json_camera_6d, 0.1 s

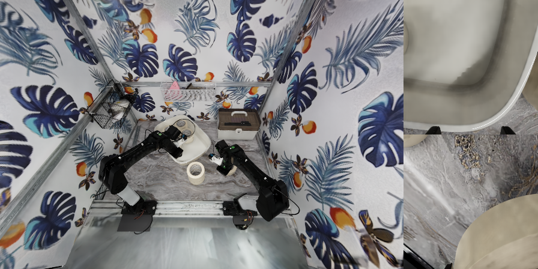R 134 227 802, -4 60 80, 62 -61 49, 24. L -157 123 850, 21 44 87, 75 50 -43, 46. Camera 891, 0 -64 -77
{"right": {"position": [0.134, 0.227, 0.802], "rotation": [-0.784, -0.515, 0.346, 0.619, -0.613, 0.490], "gripper": 0.024}, "left": {"position": [-0.157, 0.123, 0.850], "rotation": [0.626, -0.748, 0.221, 0.750, 0.499, -0.434], "gripper": 0.046}}

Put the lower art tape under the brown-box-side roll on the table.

{"right": {"position": [0.146, 0.255, 0.816], "rotation": [-0.798, -0.496, 0.344, 0.602, -0.615, 0.510], "gripper": 0.000}, "left": {"position": [-0.143, 0.090, 0.870], "rotation": [0.637, -0.757, 0.145, 0.724, 0.523, -0.450], "gripper": 0.046}}
